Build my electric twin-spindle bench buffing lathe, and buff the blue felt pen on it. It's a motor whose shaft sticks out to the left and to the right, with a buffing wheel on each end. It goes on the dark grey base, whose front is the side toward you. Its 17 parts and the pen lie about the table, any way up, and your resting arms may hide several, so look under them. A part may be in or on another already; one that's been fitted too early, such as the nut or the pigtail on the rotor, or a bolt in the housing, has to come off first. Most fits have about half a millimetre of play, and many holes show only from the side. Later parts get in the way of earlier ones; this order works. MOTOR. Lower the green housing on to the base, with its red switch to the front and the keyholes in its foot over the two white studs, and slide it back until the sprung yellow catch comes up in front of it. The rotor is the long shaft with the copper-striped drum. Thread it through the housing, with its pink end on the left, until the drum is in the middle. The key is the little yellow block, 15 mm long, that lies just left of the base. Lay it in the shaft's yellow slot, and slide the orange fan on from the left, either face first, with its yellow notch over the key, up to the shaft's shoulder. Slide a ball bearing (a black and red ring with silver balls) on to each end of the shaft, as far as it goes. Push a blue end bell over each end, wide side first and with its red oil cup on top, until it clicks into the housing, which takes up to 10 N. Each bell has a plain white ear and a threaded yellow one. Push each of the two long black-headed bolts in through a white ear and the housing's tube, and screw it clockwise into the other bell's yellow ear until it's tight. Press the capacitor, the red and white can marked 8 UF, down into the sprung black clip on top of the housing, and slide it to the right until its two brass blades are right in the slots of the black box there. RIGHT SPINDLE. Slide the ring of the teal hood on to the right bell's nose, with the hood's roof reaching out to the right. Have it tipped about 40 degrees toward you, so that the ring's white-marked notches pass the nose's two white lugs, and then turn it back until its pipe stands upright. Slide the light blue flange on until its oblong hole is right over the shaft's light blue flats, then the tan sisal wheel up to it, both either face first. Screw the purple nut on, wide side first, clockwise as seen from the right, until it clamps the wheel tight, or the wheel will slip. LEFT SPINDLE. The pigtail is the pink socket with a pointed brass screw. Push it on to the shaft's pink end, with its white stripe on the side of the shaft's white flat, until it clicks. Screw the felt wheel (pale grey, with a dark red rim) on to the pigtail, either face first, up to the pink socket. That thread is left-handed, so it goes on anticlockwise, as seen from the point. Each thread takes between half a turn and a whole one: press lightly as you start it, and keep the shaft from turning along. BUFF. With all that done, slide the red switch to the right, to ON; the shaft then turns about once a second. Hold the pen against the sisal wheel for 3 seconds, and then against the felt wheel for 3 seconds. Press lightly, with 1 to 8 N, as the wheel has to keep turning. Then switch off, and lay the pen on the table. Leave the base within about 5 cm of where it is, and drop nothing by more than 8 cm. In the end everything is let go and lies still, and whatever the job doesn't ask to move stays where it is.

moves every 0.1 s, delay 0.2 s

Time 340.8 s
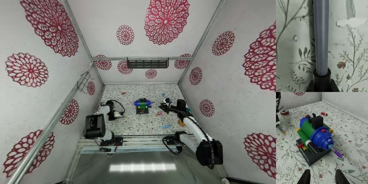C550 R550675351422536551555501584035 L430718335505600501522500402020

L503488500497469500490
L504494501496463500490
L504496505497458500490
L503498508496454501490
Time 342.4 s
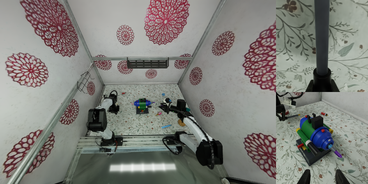C550 R550675351422535551555501584035 L436711349504600500598496520020

L497499509498451505490
L497499509498451505490
L497500509498451505490
L497500508498451505490
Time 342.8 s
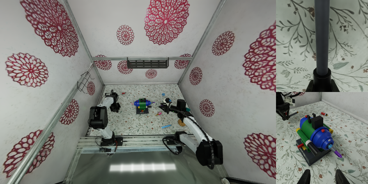C550 R550675351422535551555501584035 L437711354503600501579497561020

L497500508499451506490
L496499508499451506490
L496499508499451506490
L496499508499452505490
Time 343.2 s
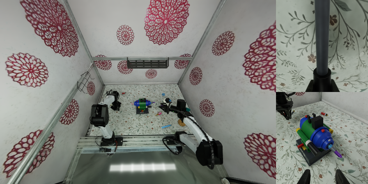C550 R550675351422535551555501584035 L438710358502600502545498589020

L496500507499455505490
L496500507499459505490
L496504506499467505490
L496507505499474505490
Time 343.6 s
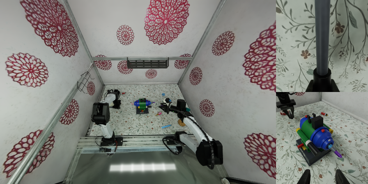C550 R550675351422535551555501584035 L439710363501600503504497600020

L495517499498482505490
L494524497498487505490
L493520496498492505490
L493516493497495505490
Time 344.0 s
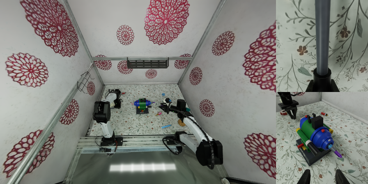C550 R550675351422535551555501584035 L440712365500600502484498599020

L493510494498497505490
L493507493498498505490
L493507492497498505490
L493507491497498505490
